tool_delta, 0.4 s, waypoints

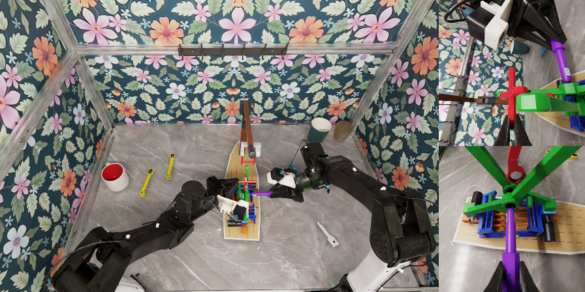R 184 778 422, -76 65 -1, -2 -2 100, 17. L 50 701 418, 76 16 63, 2 96 -26, 7. Camera 900, 0 78 63, 100 0 0

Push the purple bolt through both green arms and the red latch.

R500500500500500499486 L499511497498500499493
